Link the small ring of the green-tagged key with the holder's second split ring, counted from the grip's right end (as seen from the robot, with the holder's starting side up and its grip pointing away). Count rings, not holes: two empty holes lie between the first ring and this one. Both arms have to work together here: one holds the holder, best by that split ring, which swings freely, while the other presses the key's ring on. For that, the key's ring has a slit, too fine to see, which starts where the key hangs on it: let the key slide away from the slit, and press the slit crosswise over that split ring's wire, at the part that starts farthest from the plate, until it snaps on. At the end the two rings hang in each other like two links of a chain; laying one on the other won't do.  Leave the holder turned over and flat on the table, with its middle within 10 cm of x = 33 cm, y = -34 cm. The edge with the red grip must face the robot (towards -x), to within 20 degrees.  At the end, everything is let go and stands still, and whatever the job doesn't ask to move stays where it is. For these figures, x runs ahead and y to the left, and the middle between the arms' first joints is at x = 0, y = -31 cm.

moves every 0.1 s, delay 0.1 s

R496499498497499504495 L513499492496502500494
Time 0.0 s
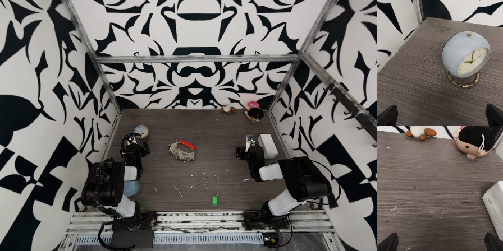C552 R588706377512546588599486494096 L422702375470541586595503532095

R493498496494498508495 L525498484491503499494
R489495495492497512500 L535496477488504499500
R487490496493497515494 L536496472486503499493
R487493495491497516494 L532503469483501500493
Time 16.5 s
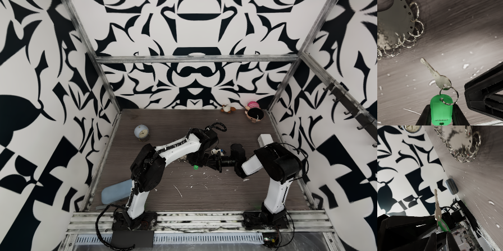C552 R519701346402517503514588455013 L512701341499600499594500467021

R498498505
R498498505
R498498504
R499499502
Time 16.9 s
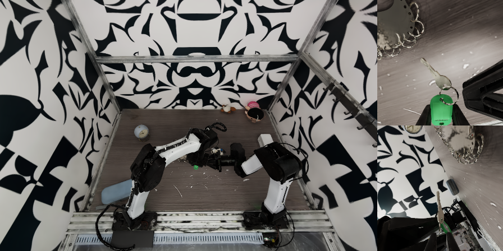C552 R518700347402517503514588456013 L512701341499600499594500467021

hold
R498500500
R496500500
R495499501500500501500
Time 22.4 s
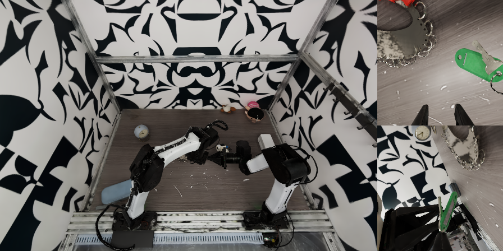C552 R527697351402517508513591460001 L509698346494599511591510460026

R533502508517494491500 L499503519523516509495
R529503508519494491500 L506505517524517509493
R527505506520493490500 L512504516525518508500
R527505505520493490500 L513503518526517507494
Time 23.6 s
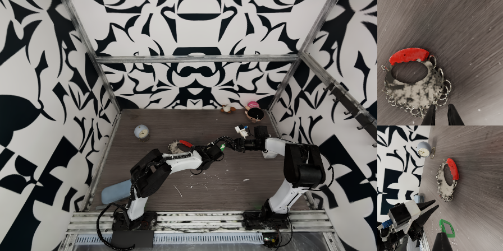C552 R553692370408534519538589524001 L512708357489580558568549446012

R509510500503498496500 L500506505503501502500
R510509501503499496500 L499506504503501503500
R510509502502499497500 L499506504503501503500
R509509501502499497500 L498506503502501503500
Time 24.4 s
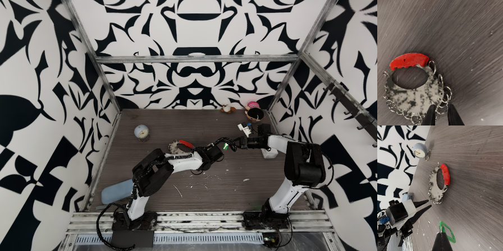C552 R557692373410537523543582537001 L513710359488579561566552446012

R503509496496500499500
R502510495495500500500
R502509495495500500500
R502509496495500500500
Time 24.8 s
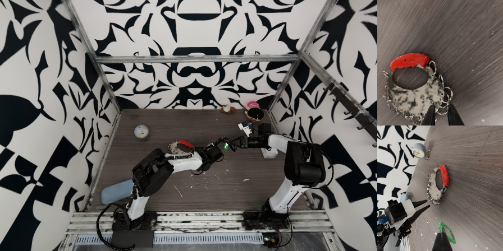C552 R558692373410537523544581539001 L513710359488578561566552446012

R501508496495500500500
R501505497497500500500
hold
hold
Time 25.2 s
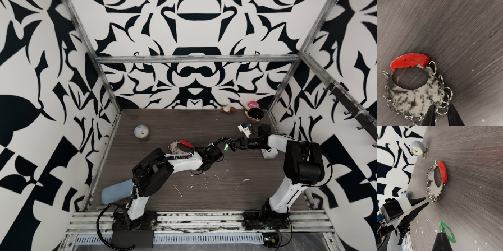C552 R558695372410538521544583536001 L513710359488578561566552446012

hold
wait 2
L499506503
L498510507
L499510507
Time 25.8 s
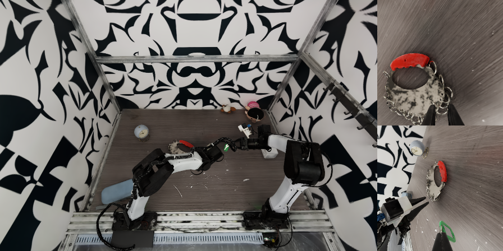C552 R559695372410538521544583536001 L512710360488578561566552446012

L500510508
L503508507
L504508507
L503508506
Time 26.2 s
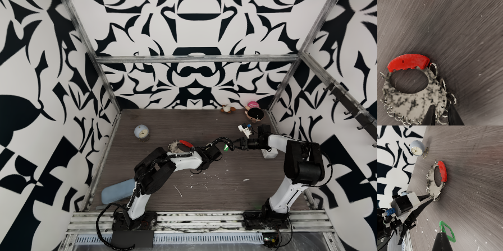C552 R559695372410538521544583536001 L511713362487578561566553447012

L503507506
L503506505
L504506505
L504507505
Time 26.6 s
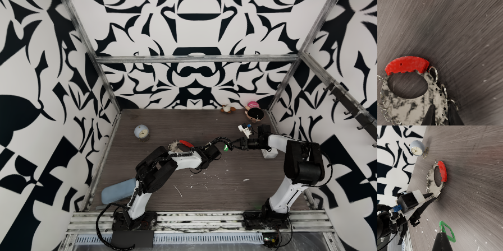C552 R559695372410538521544583536001 L511716364486578561566553447012

L504505503
L504503502
L504501501
L505501500
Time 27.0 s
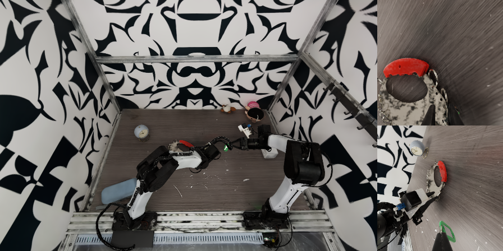C552 R559695372410538521544583536001 L510717365486578561566554447012

L504501500
L504501500
L504501499
L503501499
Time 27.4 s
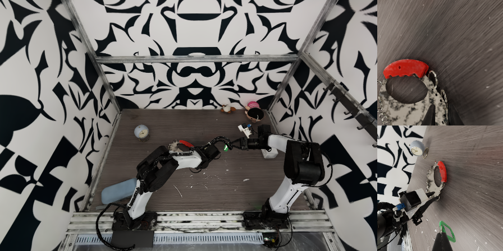C552 R559695372410538521544583536001 L511717365487578562566553447012

L502501499
hold
hold
hold
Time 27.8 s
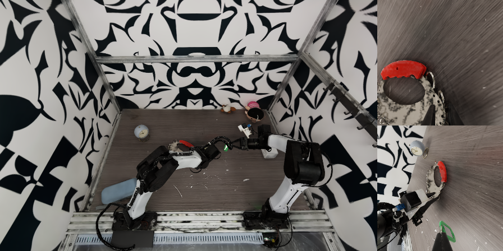C552 R559695372410538521544583536001 L512717365488578561566552446012

hold
L500501501
L500502502
L500503502
L501503503
L501502502
L501500502
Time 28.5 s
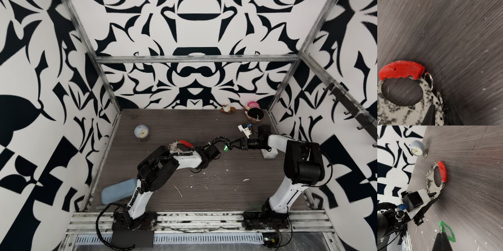C552 R559695372410538521544583536001 L512718365488578561566552446012

L501499502
L501498502
L501498502
L501498502
L501498501
L501498501
L501498501
L501498501
L501498501
L501498501
L501498501
L501499501
L501498501
L501498501
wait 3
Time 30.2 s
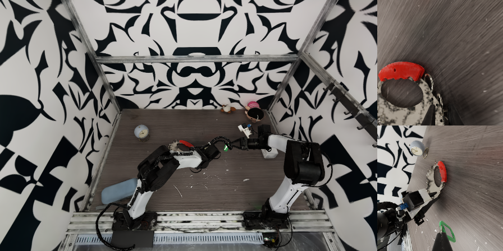C552 R559695372410538521544583536001 L512718365488578561566552446012

hold
L500501501
L501501501
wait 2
L500502500
L500503500
L500503500
L500503500500500500494
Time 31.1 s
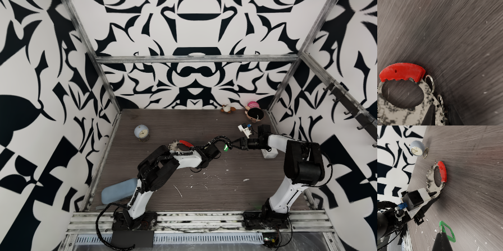C552 R559695372410538521544583536001 L512718366488578561566552446012

L500502500500500500494
hold
hold
hold
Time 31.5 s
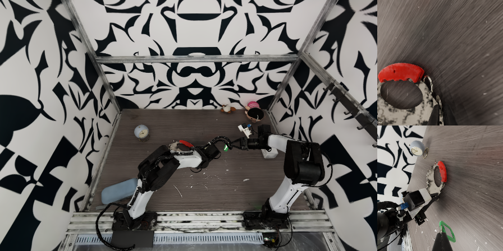C552 R559695372410538521544583536001 L512719366488578561566552446003

hold
L499500499500500500496
hold
hold
hold
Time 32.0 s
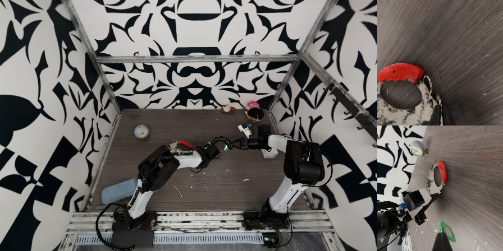C552 R559695372410538521544583536001 L512719366489578561566552446002

hold
hold
hold
hold
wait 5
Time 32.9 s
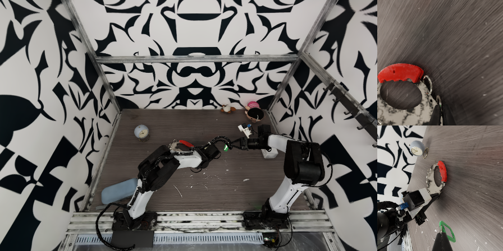C552 R559695372410538521544583536001 L512719366489578562567552446001

hold
hold
hold
hold
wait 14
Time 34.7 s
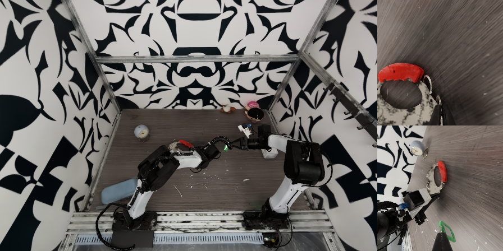C552 R559695372410538521544583536001 L512719366489578561566552446001

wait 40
L501494500
L501488500
L501483501499504501499
L502479502499507501499
L504475506500513501499
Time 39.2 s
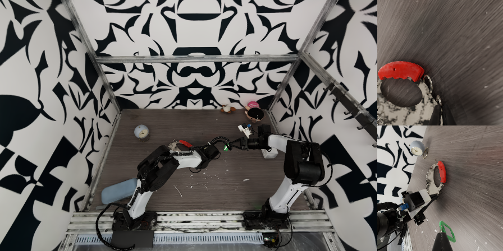C552 R559695372410538521544583536001 L511718364487580559564552443001

L505472510501517500499
L506471511502520501499
L507472512502523501499
L510473513503525501499
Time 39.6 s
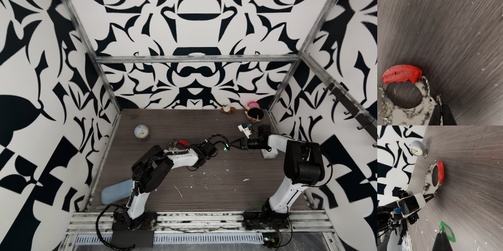C552 R559695372410538521544583536001 L509715363492583555551551431001

L511473515503526500499
R486502496502494499500 L512471516504526499499
R472505493503489499500 L513470516504526499499
R461507490505484498500 L513470515504526499499
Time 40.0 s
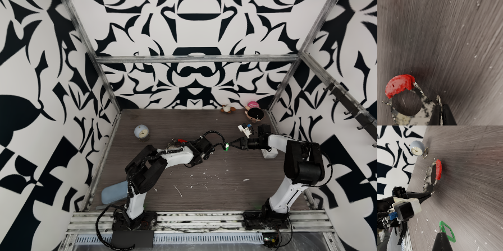C552 R558694372410538521543582537001 L508713364501586551531548418001

R455511486505481498500 L513470515504526499499
R456513485505481497500 L513470514504527499499
R459514485505482497500 L512469514503527500499
R460513487505483497500 L513467514503527500499
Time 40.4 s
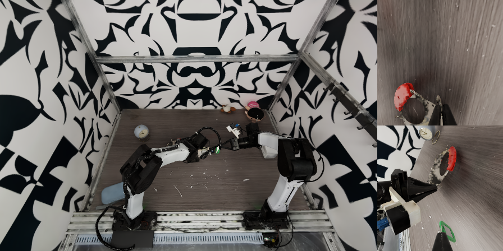C552 R544696369408538506536579549001 L508710364510589545508545411001

R461513488504484496500 L514465515504527499499
R465513492503487496500 L514464515504527499499
R470512495503490496500 L513465513504526499499
R481511496501494497500 L513467512505520497499
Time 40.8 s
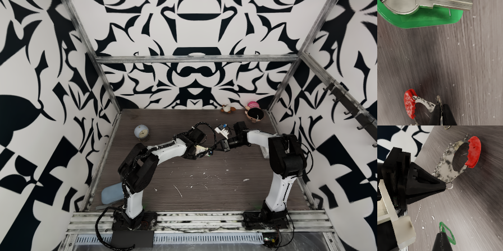C552 R532697366408539493528576558001 L507708365515591539487541410001

R485510500501496497500 L513472511505513496499
R486509503501498497500 L512476510506508495499
R485508504501498497500 L512476512506504494499
R488508502500498497500 L513475514507502493499
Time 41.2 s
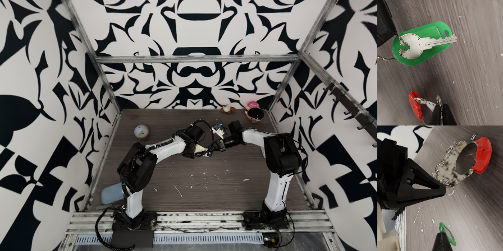C552 R526698366409540489526575561001 L507706365519592533471537412001

R490508502 L512475515507501493499
R491508503 L511477513507500494499
R490508503 L508483510506500495499
R489508503 L506490507504500497499
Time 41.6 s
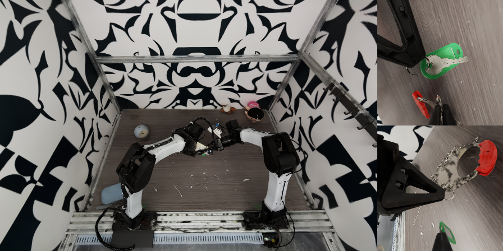C552 R523698367409541488525574562001 L509701367522591536471541414001

R489508504 L504497505503500498499
R492508503 L503499504
R494508502 L501500502
R496507501 L500502501
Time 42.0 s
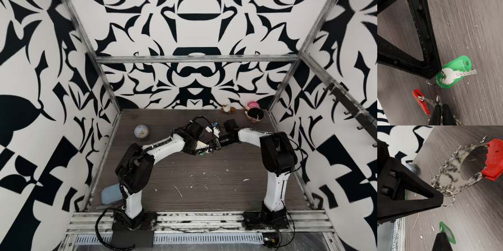C552 R521698368410541488525575562001 L510699368525589539472545415001

R497507501 L499502500
R497508500 L499502499
R497508500 L498503499
R497507499 L498503499
